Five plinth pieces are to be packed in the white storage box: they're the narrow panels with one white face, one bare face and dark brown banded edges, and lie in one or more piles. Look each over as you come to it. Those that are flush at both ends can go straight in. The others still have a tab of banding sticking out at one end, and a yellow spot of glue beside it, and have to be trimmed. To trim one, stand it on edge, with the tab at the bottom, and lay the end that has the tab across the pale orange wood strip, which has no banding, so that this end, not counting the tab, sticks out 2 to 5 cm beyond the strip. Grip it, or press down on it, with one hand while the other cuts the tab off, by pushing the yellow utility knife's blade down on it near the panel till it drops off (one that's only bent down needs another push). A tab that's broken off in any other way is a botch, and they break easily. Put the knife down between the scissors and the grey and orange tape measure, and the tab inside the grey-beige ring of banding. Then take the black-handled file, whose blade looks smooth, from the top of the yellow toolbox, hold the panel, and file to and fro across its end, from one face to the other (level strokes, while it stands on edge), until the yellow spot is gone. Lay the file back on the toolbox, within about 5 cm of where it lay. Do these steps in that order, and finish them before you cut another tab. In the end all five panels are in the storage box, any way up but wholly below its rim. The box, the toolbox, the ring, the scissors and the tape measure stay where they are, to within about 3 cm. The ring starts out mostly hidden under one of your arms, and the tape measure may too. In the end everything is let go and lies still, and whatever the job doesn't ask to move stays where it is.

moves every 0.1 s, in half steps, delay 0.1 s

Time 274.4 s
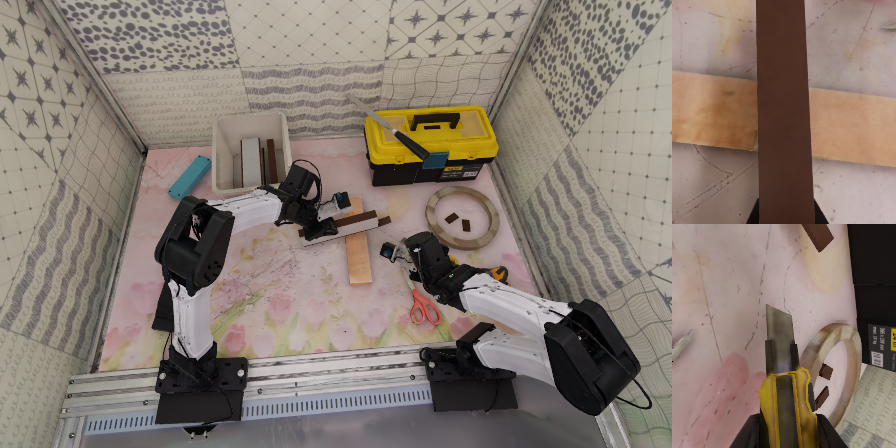C559 R560713360512565575520424562033 L503720377561578513523498403022

R478426560549498462490 L504498515508500497490
R480428559549498462490 L505496514508500497490
R481436553548498460490 L506496511508502497490
R483442549548496460490 L505498506506502498490
R482446542545498463490 L505498504
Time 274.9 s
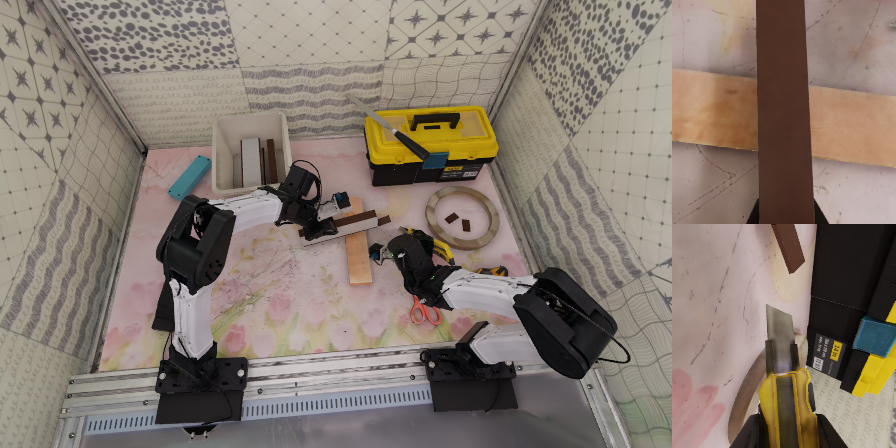C559 R557710367521546586491413549033 L504720378562577514523499403022

R481444538543498467490 L504498502
R473442531540500479490 L505496504
R473446524535502490490 L504498502
R476450518530504499490 L504498502
R480456513524504504490 L504498502
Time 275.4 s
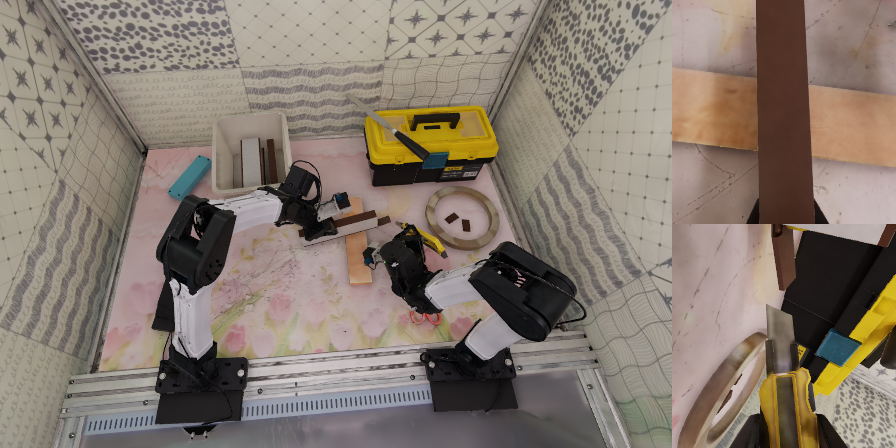C559 R553709371524531592470412537033 L504720377562577514523499403022

R480462510521506507490 L504498502
R478466507517506509490 L504498502
R478470507517506509490
R480468510517506512490
R486470511515506513490
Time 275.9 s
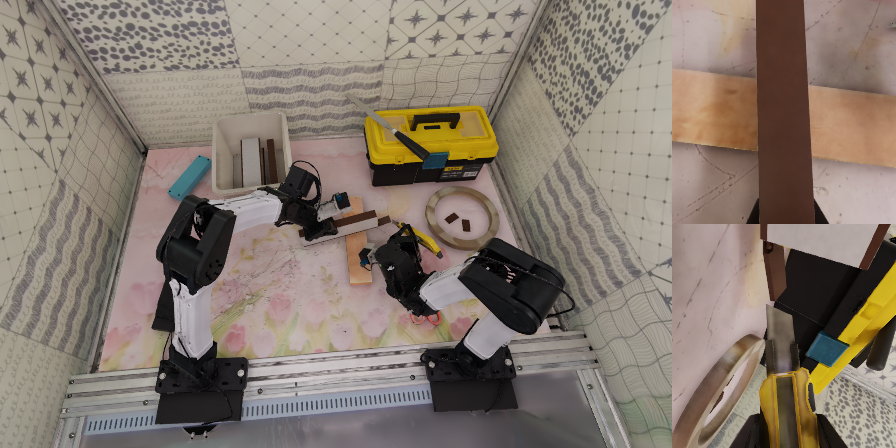C559 R551709370524528593468412535033 L504720377562577514523499403022

R489468511515506513490
R489466511515506513490
R489466511515506513490
R489466511515506513490
R489470509514504512490
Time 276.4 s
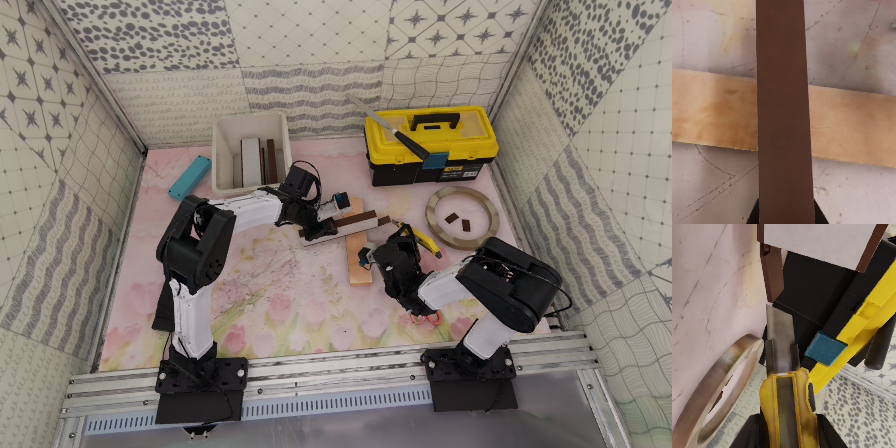C559 R550707371525526593470411533033 L504720377562577514523499403022

R494480505510504510490
R497490502505502506490
hold
hold
hold
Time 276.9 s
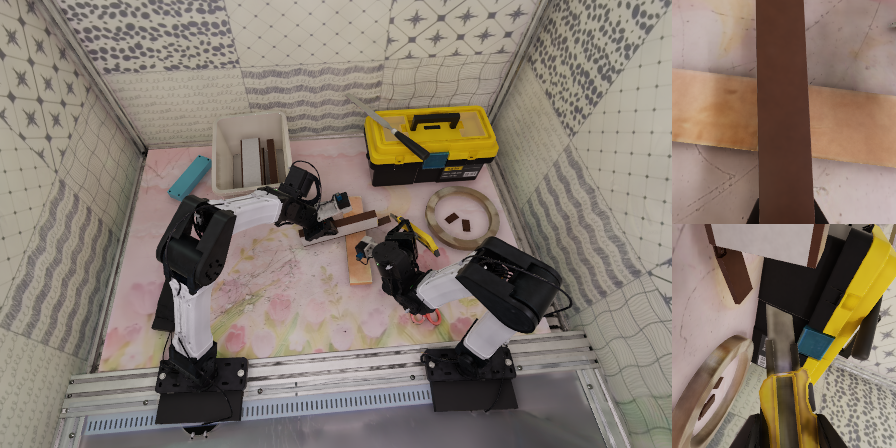C559 R550704372526523594474408530033 L504720377562577514523499403022

hold
R494504499
R490508500499496498490
R480514500
R476518498498494501490
R474516500498494501490
R482514499
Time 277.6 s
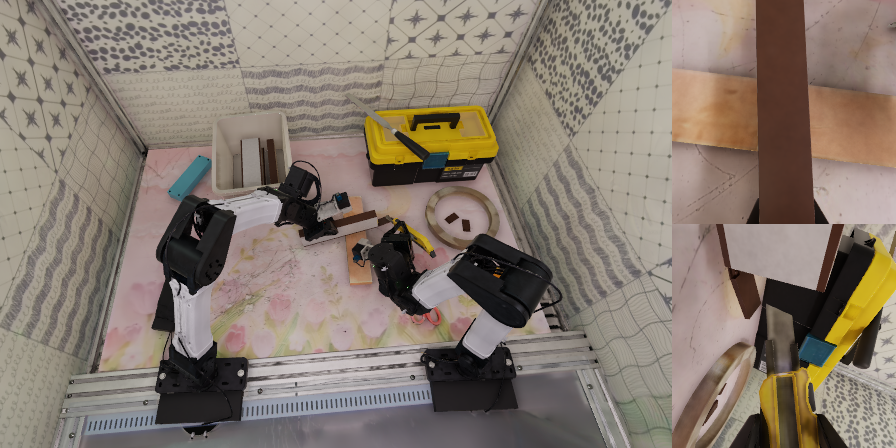C559 R546707372524524594473408530033 L504720377562577514523499403022

R490514500 L502498503
R497516500 L502498503
R500516500 L502498503
R503516500 L502498503
R506518498 L502496503
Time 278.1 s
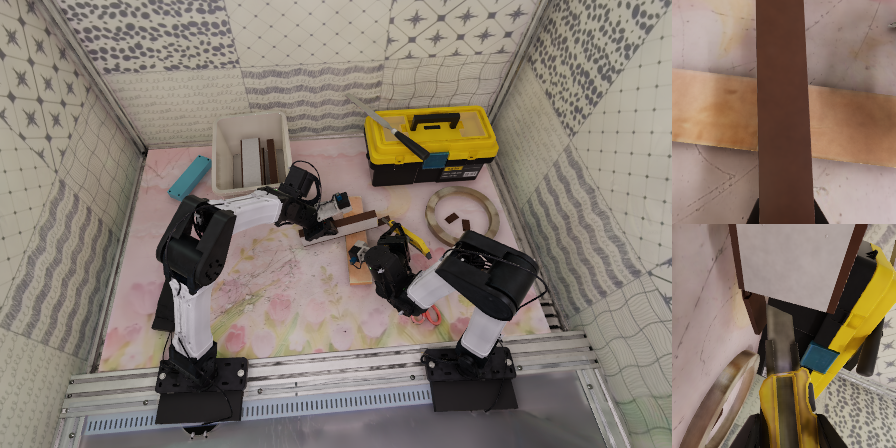C559 R545709372523524594474408530033 L504720377562577514523499403022

R508520497 L502496503
R512522496 L502496503
R515524493 L501496504
R515524493 L501496504
R515526491 L501496504
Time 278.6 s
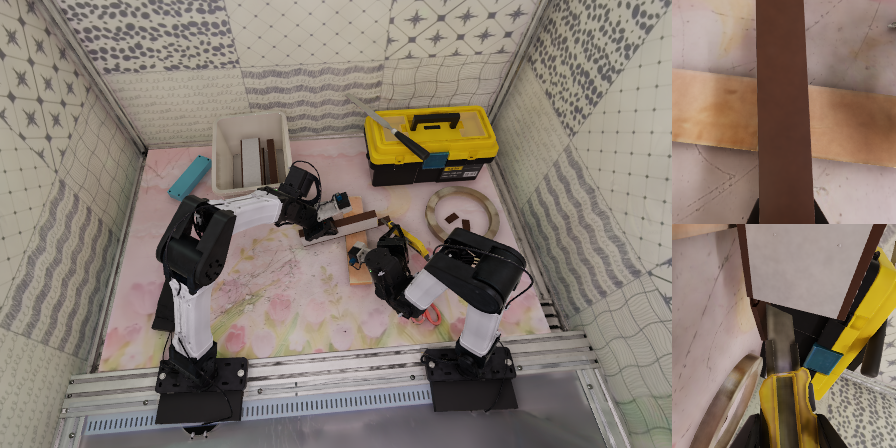C559 R545711372522522595476407528033 L504720377562577514523499403022

R515526491496498495490 L501496504
R517526492495498494490 L501496504
R517524492494498492490 L501496504
R515520493493498491490 L501496504
R512514496494498492490 L501496504
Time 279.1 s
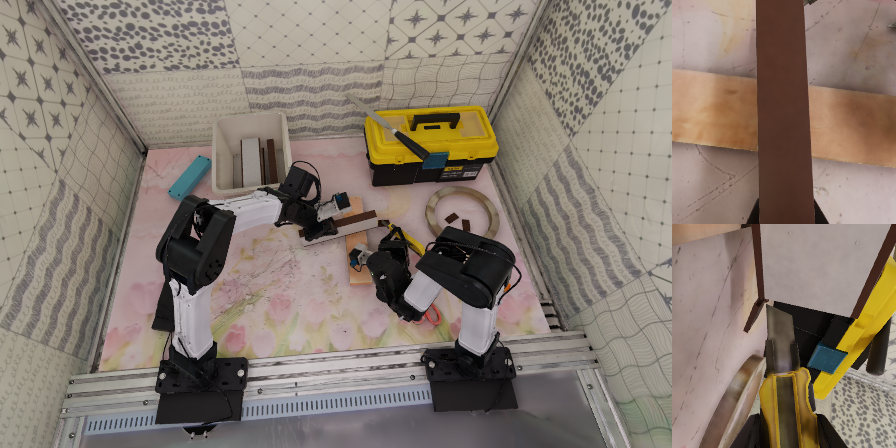C559 R546713371522522595477407527033 L504720377562577514523499403022

R509512495495496494490 L501496504
R510512497495496494490 L501496504
R510512497495498494490 L501496504
R508512497495498494490 L501496504
R503508498495498496490 L501496504
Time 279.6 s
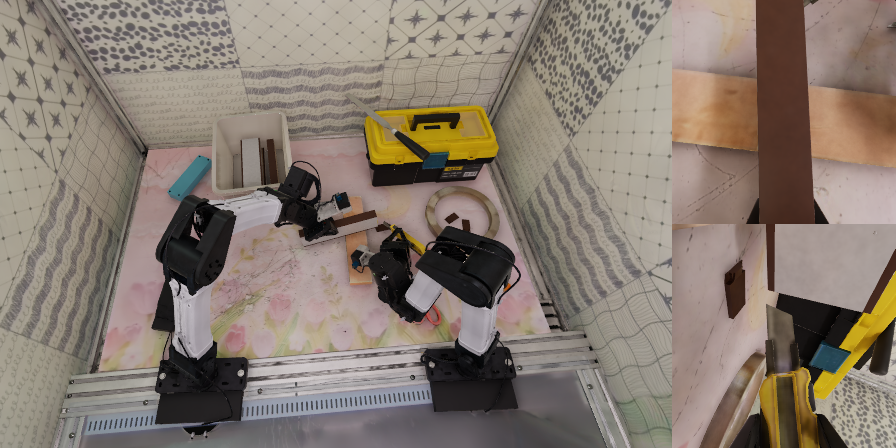C559 R547714371522523595475407528033 L504720377562577514523499403022

R500506497 L500496503
R502504499
L498500497
L498500494
L498500494
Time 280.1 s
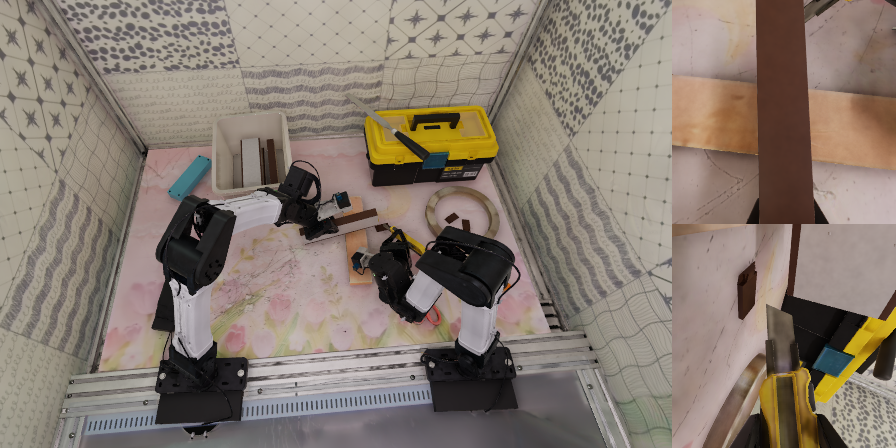C559 R547715371522525594473409530033 L504720379563576516523502403022

R500496500 L498500494
R500494500 L498500494
R500494500 L498500494
R500496500
hold
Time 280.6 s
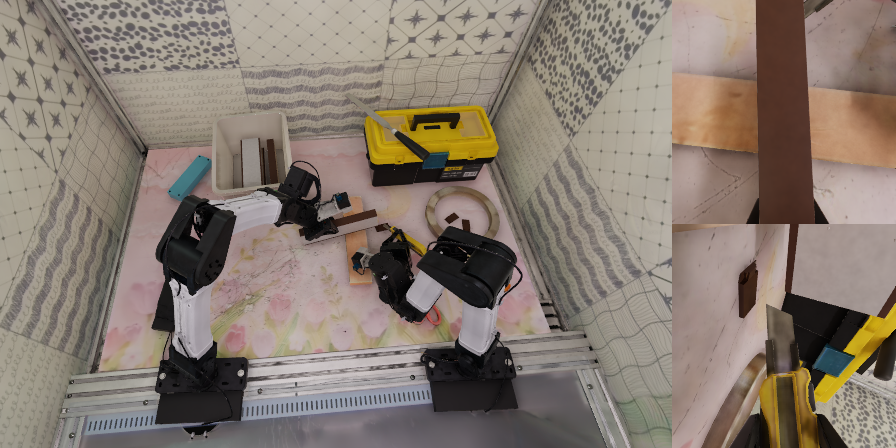C559 R547715371522525594473408530033 L504720378563576516523501403022

hold
hold
hold
R508488501
R520478502
R534472499496502508490
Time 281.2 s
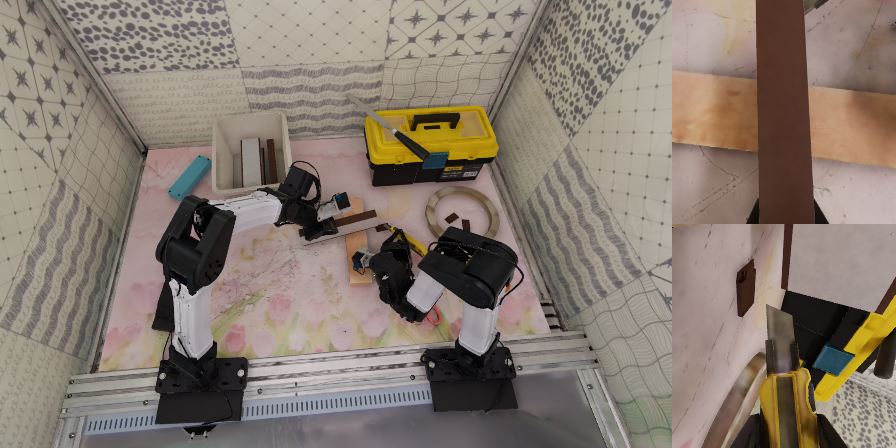C559 R548714371522524594475408530033 L504720378562577515523500403022

R545472493493500513490
R544492478483500524490
R540514464476500531490 L501496502
R534534453468500537490 L501496502
R535546445464502538490 L501496502
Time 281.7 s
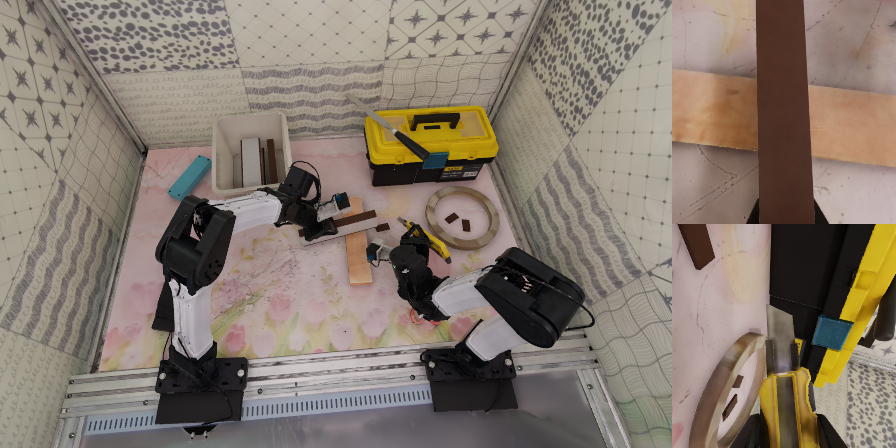C559 R557706368520531593494406532033 L504720378562577515523500403022

R539552442461504541490 L502496503
R539554442459504542490 L502496503
R538558445456506542490 L502496503
R535558447456504542490 L502496503
R527558451458504543490 L502496503
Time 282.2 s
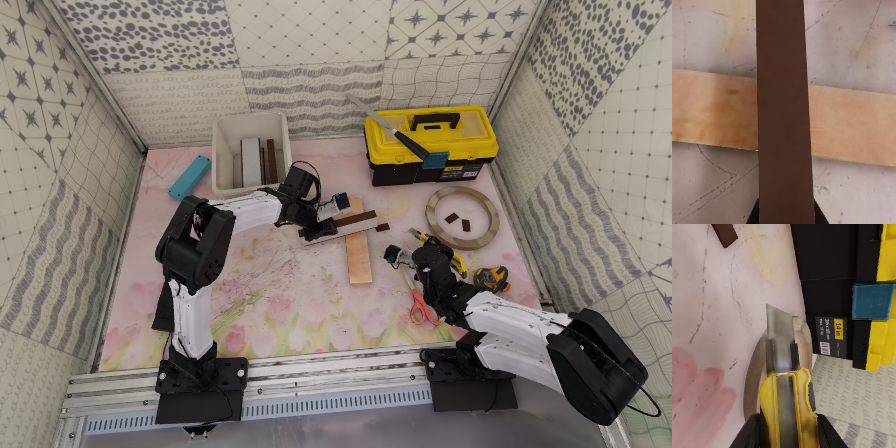C559 R566709360513550586524414546033 L504720378562577515523500403022

R523556454459502545490 L502496503
R512550457461500548490 L502496503
R506544459464498551490 L501496504
R495538458467494551490 L501496504
R487534457469492555490 L501496504
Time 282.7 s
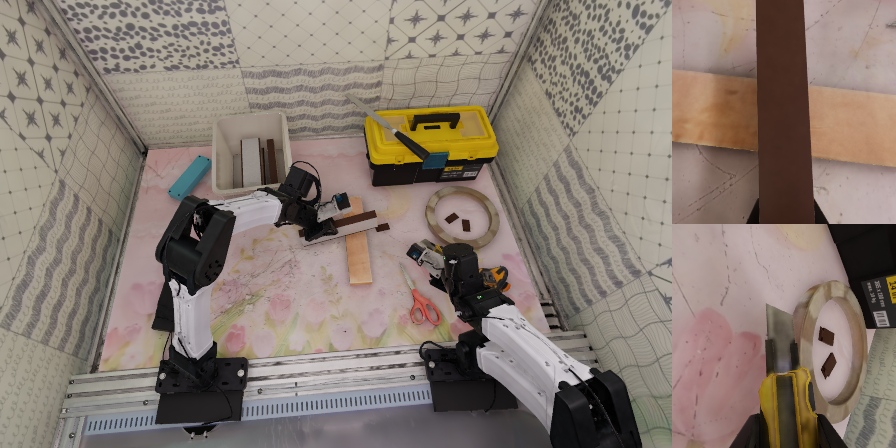C559 R575715354504566575552434555033 L504720377562577514523500403022

R477534454469490555490 L501496504
R472534454470490556490 L501496504
R469532453471490558490 L501496504
R468532456470490559490 L501496504
R468526459473490559490 L500496503
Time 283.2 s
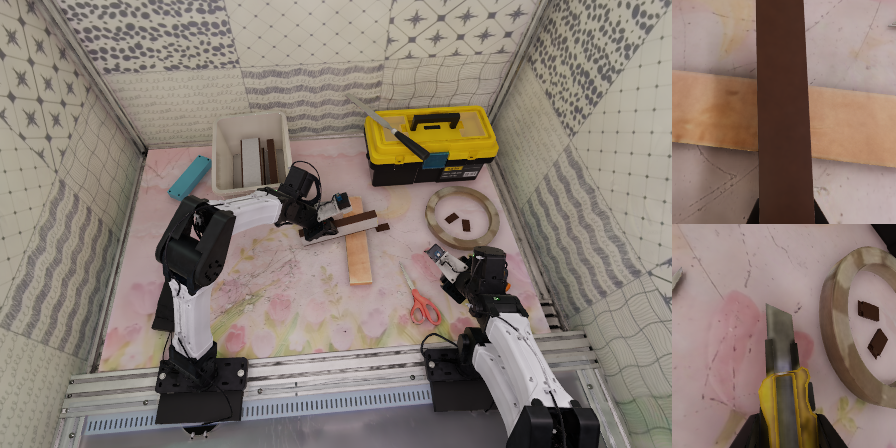C559 R578719347487574566572461558033 L504720378562577515523500403022

R468522462476488560490
R468512469483486556490
R470504478488486553490
R469504489496482541490
R470500501503482530490
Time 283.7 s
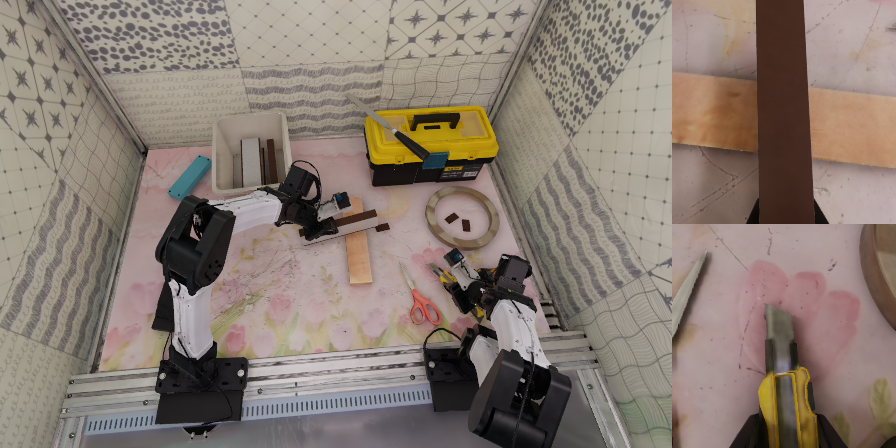C559 R578727340467578554582495557033 L504719378562577515523500403022

R473496508510484520490
R479496512513486513490
R482498509511488511490
R481506505506490511490
R481506502506490511490
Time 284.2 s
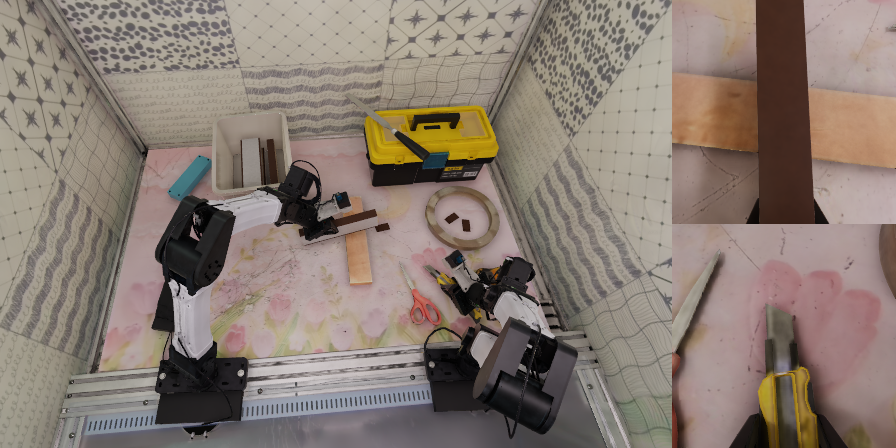C559 R577729341462575554580497560033 L504719378562577515523500403022

R481504502506490511490
R480504498505492509490
R481504495502492509490
R482502494500492510490
R483502491499494508490
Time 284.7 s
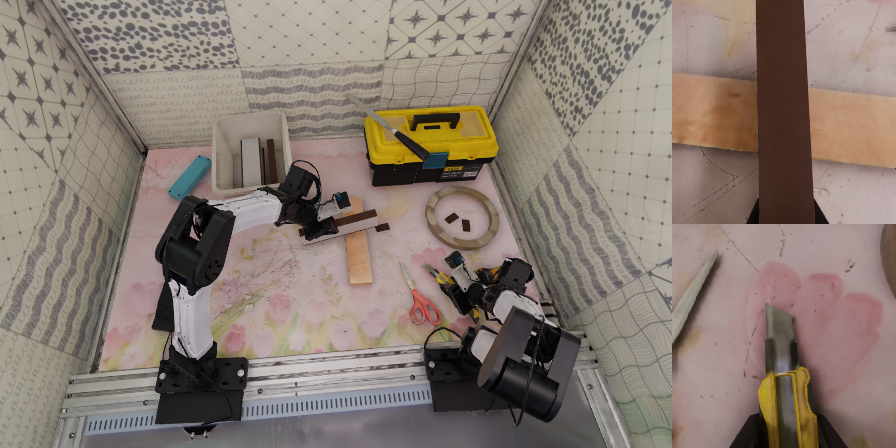C559 R577730342461574555579497561033 L504719378562577515523500403022

R483502491499494508490
R483502491499494508490
R483502491496494508490
R485502491498494507490
R488502491498496507490
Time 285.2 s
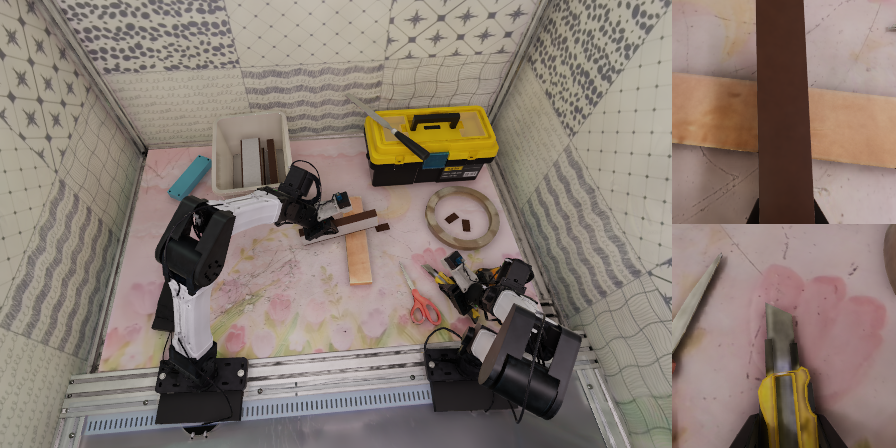C559 R576730342459573555578498562033 L504719378562577515523500403022

R492502493
R494502495
R496502495
hold
hold
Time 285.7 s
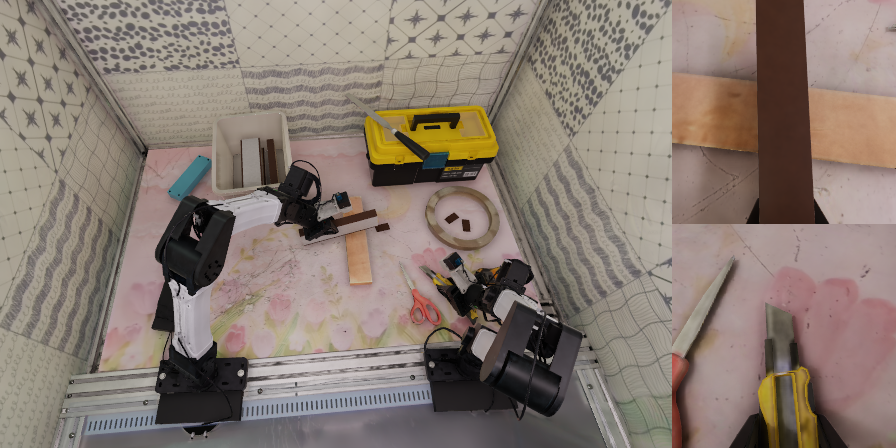C559 R574730341456572554577500564033 L504719378562577515523500403022

hold
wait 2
R502500499499502498514
R502500499499502498513
R503500500499500498512
R504500505
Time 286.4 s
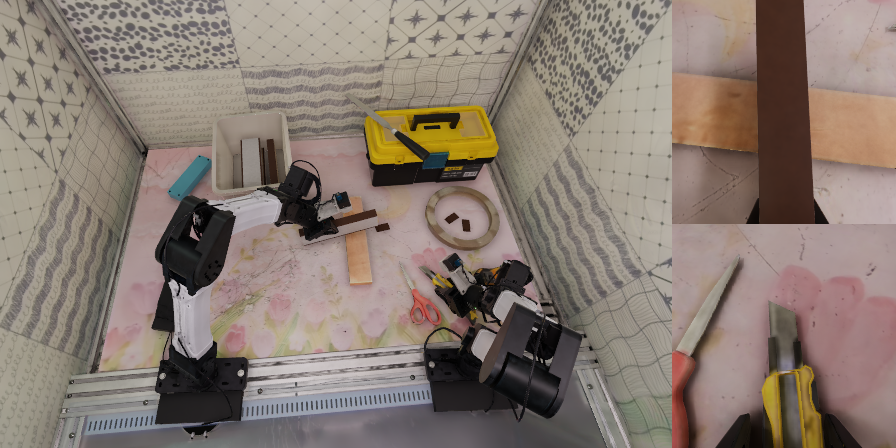C559 R574730340455572553577501564045 L504719378562577515523500403022

R505498506
R505498506
R508490504
R510482503
R510464497
R514448495
R506442498497506500500
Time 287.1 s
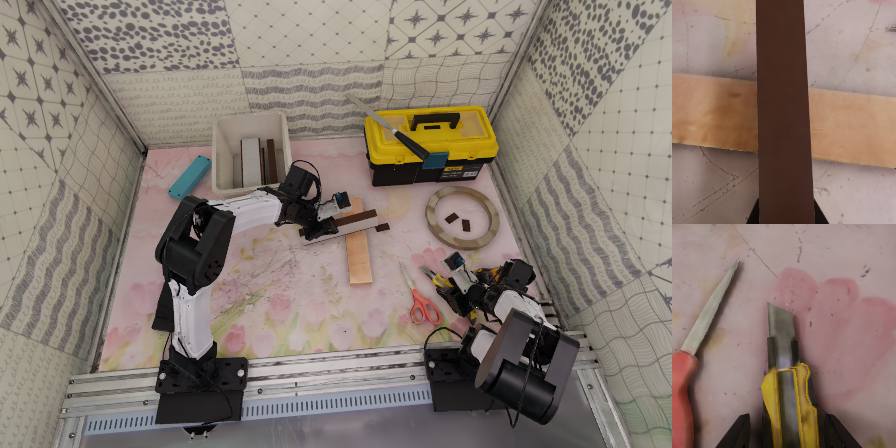C559 R576726341457572554578499563045 L504719378562577515523500403022

R494448499491510505500
R477466516482520509500
R466480534476532511500
R465490555471544512500
R476490577473558508500
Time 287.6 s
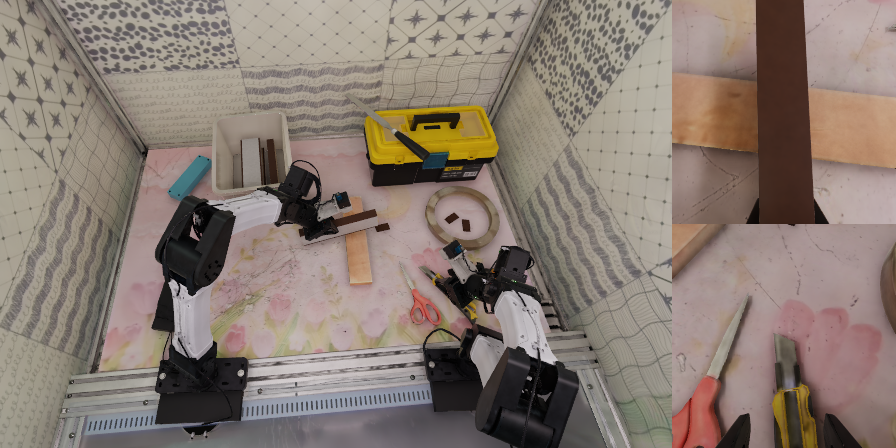C559 R569720343457576549580507559045 L504719378562577515523500403022

R484486594478568507500
R484480604481570505500
R481478606484572505500
R478474608486570505500
R476476602489568506500
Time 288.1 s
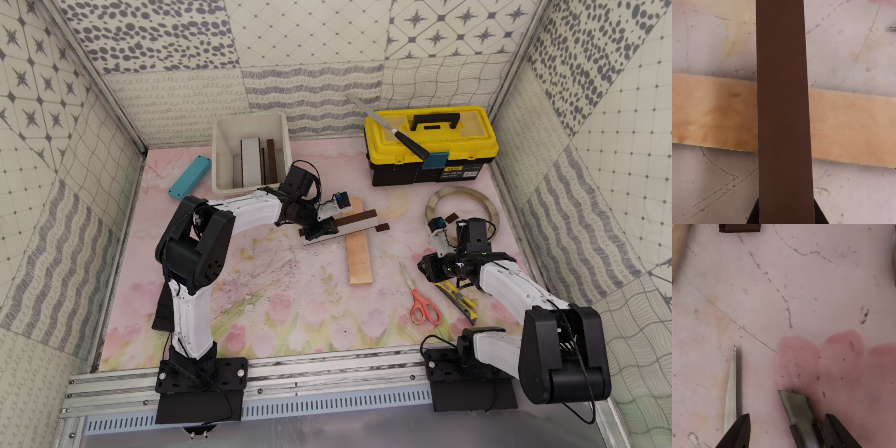C559 R562721356470586541594520528045 L504719378562577515523500403022

R475480595488566507500
R476480590485564507500
R476482582483562508500
R477486568479560506500
R480492556477558506500
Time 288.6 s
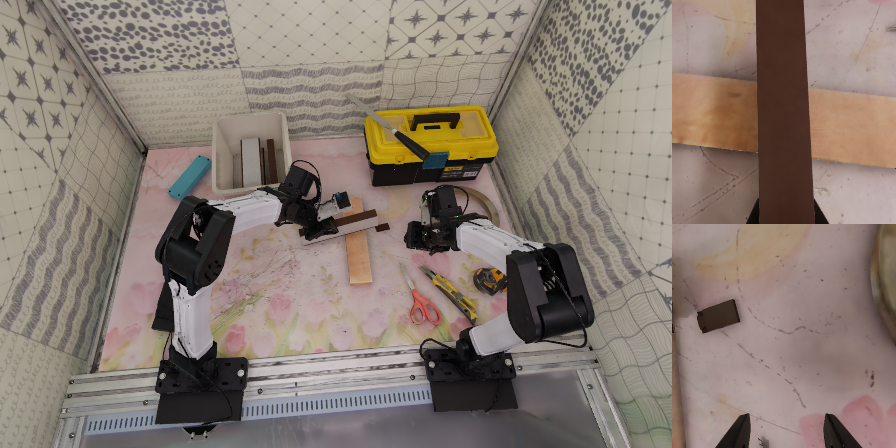C559 R555719372479590537597525492045 L504719378562577515523500403022

R480496546474556505500
R481500538474556505500
R482500532472554504500
R482502526472554504500
R484502525472554504500
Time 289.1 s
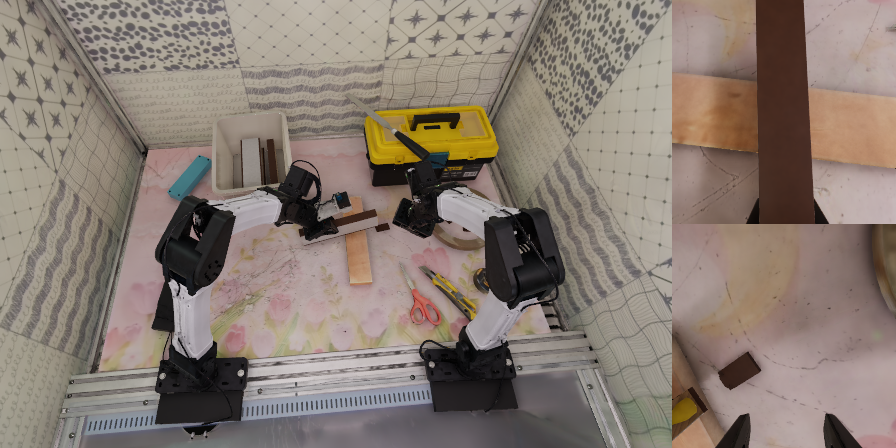C559 R549719381485595526588525459045 L504719378562577515523500403022

R486504521471554502500
R489506516471554502500
R490510510470552503500
R491516502470552503500
R490520497468550505500
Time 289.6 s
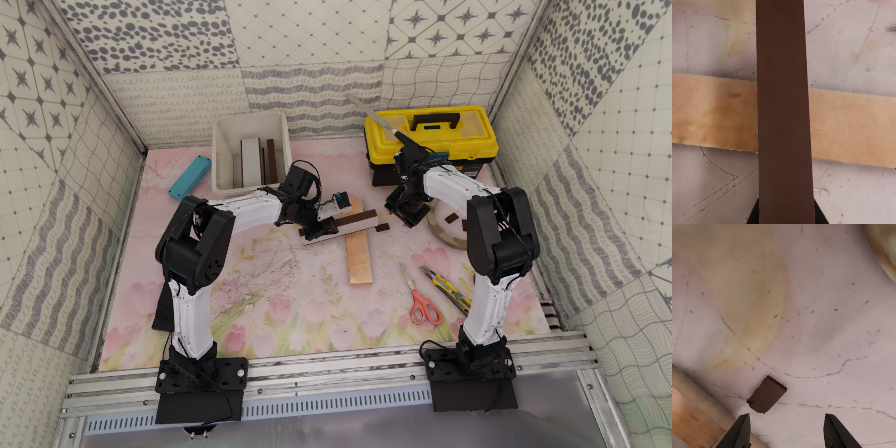C559 R546720386488598514570519431045 L504719378562577515523500403022

R495516494477538503500
R497514492478534502500
R497514492480534503500
R494514499481532502500
R493518498480536503500
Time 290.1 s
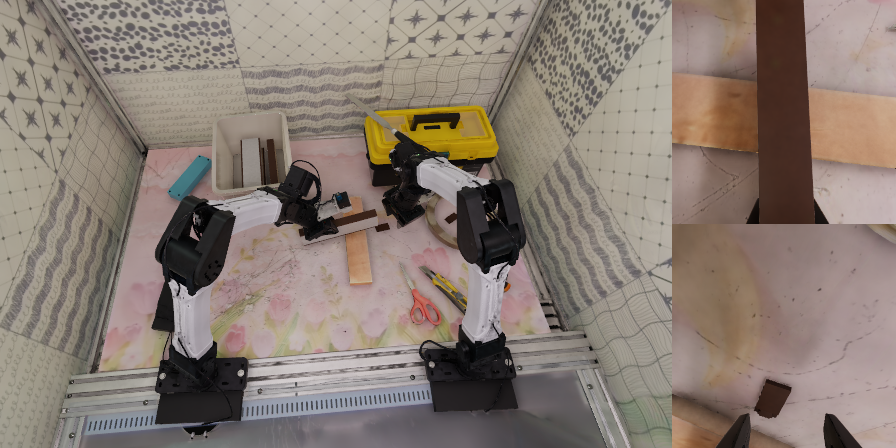C559 R544723386486599504553511416045 L504719378562577515523500403022

R494518495477538503500
R496512495480532503500
R500510497483526501500
R505506496489518499500
R506504498493512498500
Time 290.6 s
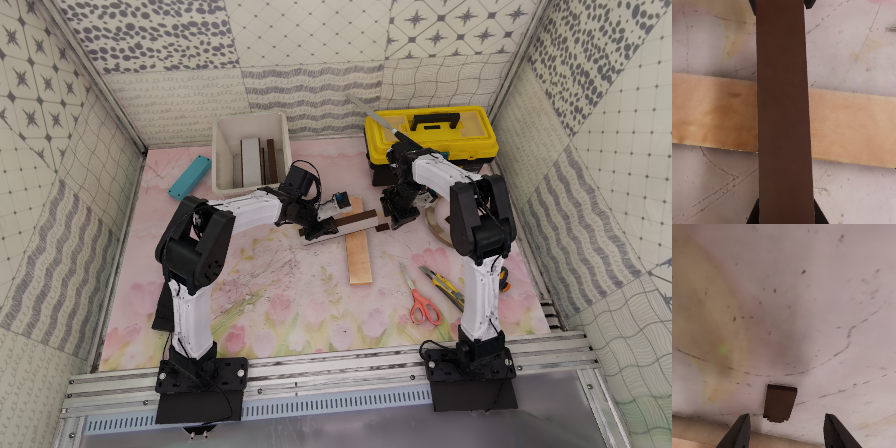C559 R542725386484599496538503408045 L504719378562577515523500403022

R508504497495508496500
R506504498496506498500
R507504499496504498500
R506504501
R506504501
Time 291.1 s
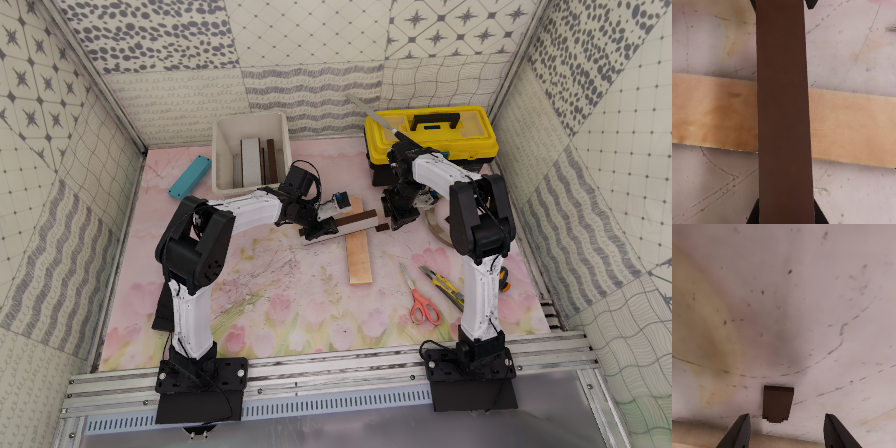C559 R543725386484599495535501406045 L504719378562577515523500403022

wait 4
R498504501
R494510502
R494510502
R491514502
R488514504
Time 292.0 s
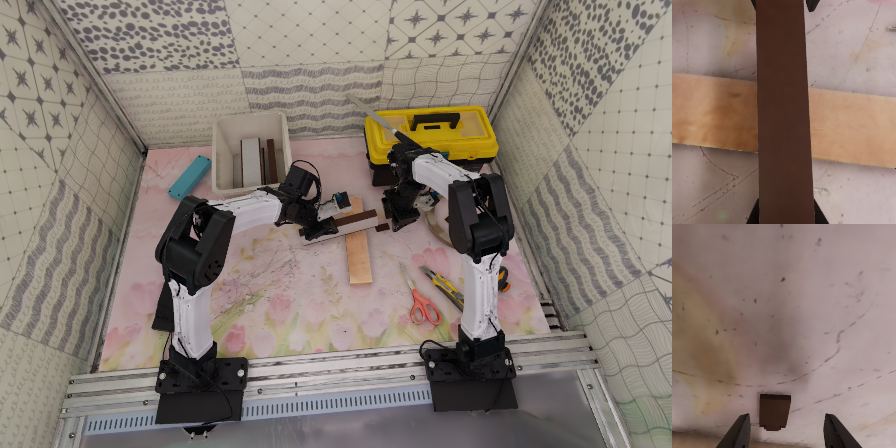C559 R543726385484599493534499406045 L504719378562577515523500403022

R486518505
R486520505
R487518503
R486518501
R487520500
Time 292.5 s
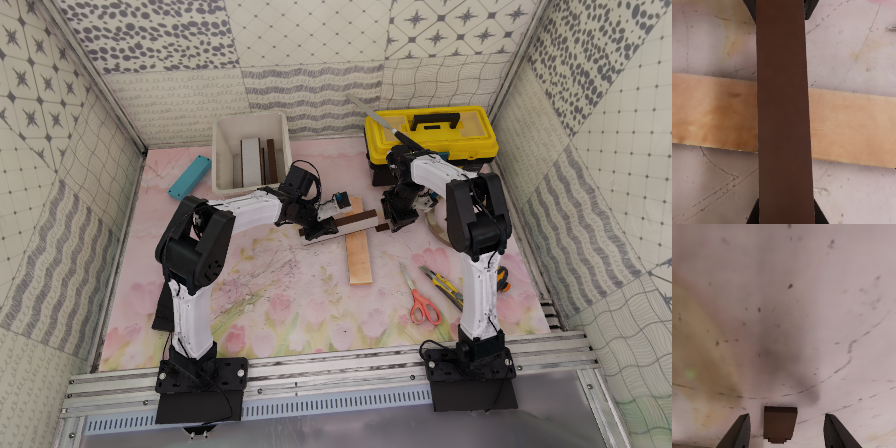C559 R543729387484599494533500406045 L504719378562577515523500403022

R488524497
R489526496
R489528493
R491528495
R492526493
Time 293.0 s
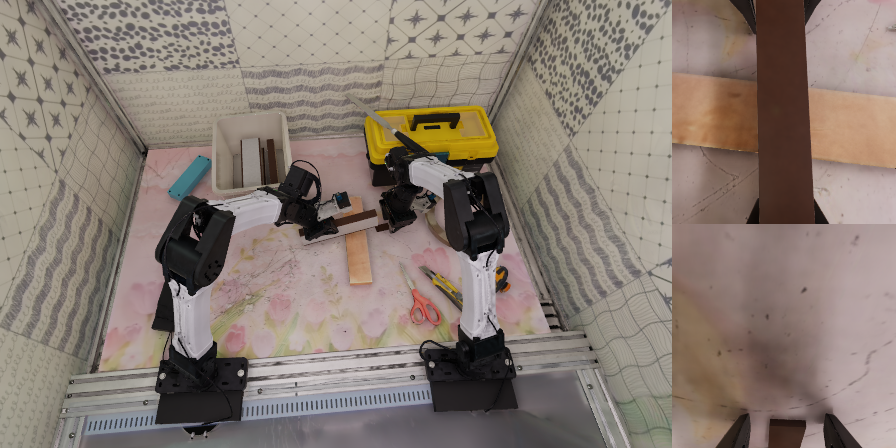C559 R542731387484599495533500406045 L504719378562577515523500403022

R500500500500500500500
R500500500
R498498501
R496498501
R494500499
R496500498
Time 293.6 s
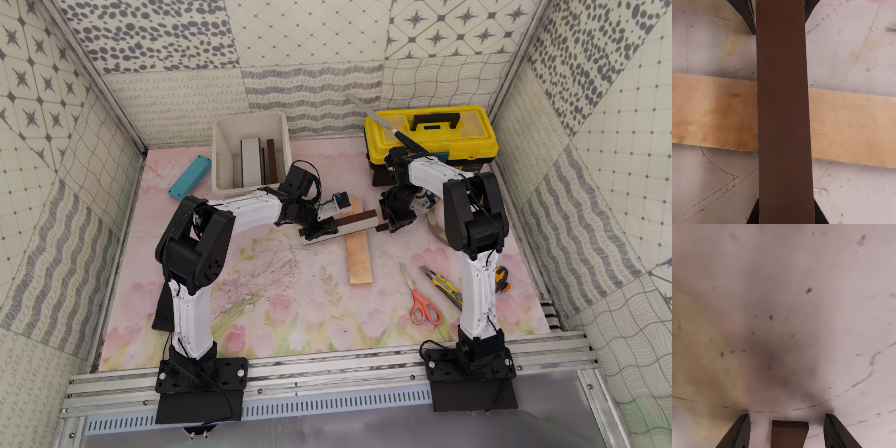C559 R542731387484599495533500406045 L504719378562577515523500403022

R496500498
R497500500500500500460
R497500500500500500460
R500500500500500500476
R500500500500500500481
R500500500500500500481
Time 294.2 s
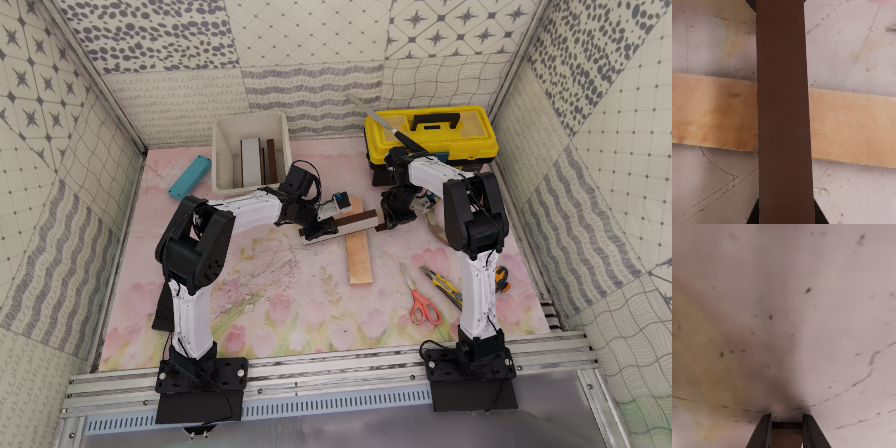C559 R542731387484599495533500406020 L504719378562577515523500403022

R500500500500500500481
R503492500
R504484499502498499490
R521468491505496494490
R538454480510494487490
R561444470514494482490
R576436464517492476490
R575442469517494476490
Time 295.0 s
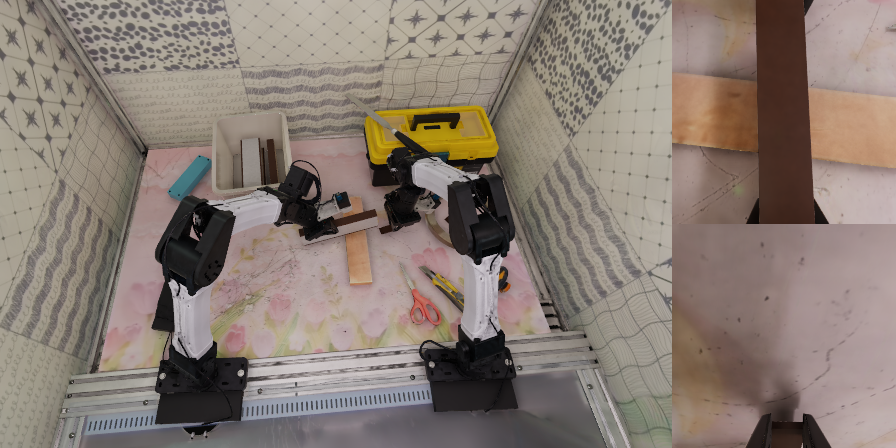C559 R547726383490599497535500406020 L504719378562577515523500403022

R582450472514492476490
R586456471512492476490
R583460473510492477490
R590464486510492477490
R593468496510490477490
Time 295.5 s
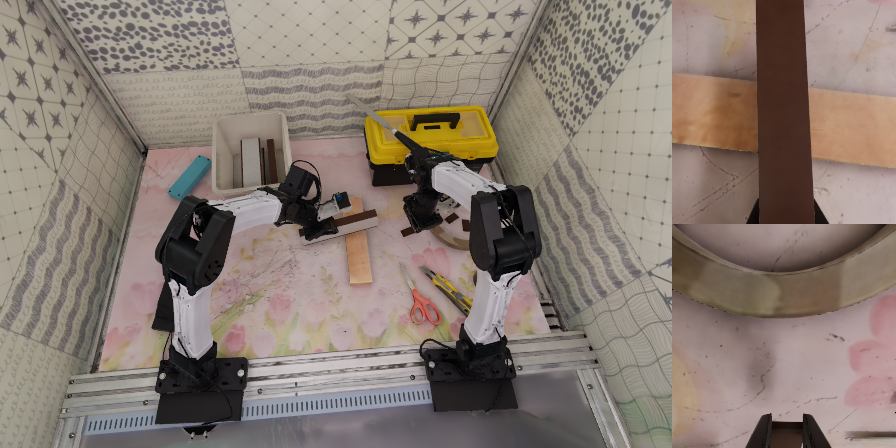C559 R561719378502600502536501407020 L504719378562577515523500403022

R592474501508490478490
R592478514508490478490
R589478527510488480490
R591478538510488480490
R567478537511490484490
